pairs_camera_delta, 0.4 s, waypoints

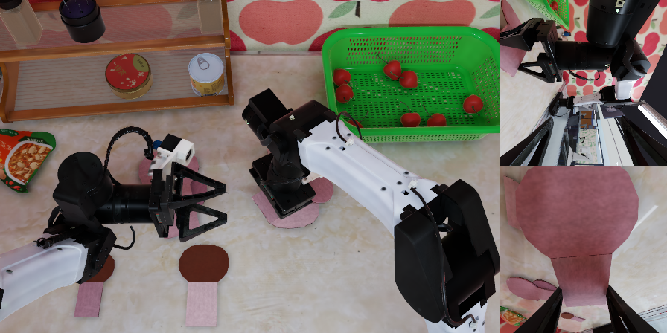R 45 60 849, -12 47 87, 52 78 -35, 58. L -48 55 687, 100 0 1, 1 -52 -86, 93. Camera 848, 0 -48 -88

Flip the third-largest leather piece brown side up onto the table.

R: position x=-20 y=+3 z=-88 rotation rx=+15.3 ry=-32.1 rz=+10.2 grip=-11 | L: position x=-1 y=-1 z=-2 rotation rx=+2.1 ry=+0.7 rz=+0.1 grip=+1
